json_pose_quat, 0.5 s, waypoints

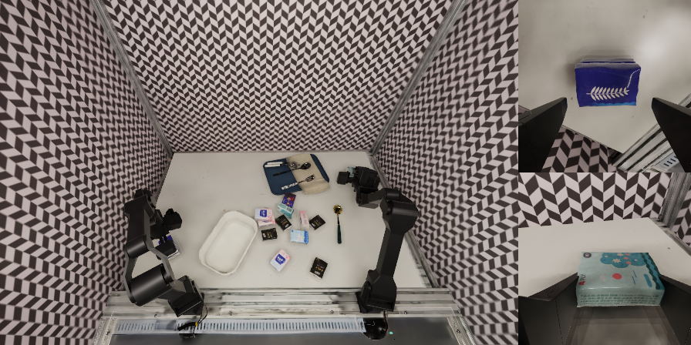R 561 -414 28, 91 -17 -38, -19 -98 -1, 63. L 194 433 93, -5 7 -100, -83 -55 0, 79. Camera -110 67 878, 63 0 -78, -1 -100 -1
{"right": {"position": [0.561, -0.414, 0.028], "rotation": [0.050, 0.827, -0.080, 0.554], "gripper": 0.063}, "left": {"position": [0.194, 0.433, 0.093], "rotation": [0.018, -0.880, 0.473, 0.039], "gripper": 0.079}}

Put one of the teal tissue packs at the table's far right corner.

{"right": {"position": [0.562, -0.414, 0.018], "rotation": [0.049, 0.826, -0.081, 0.556], "gripper": 0.086}}
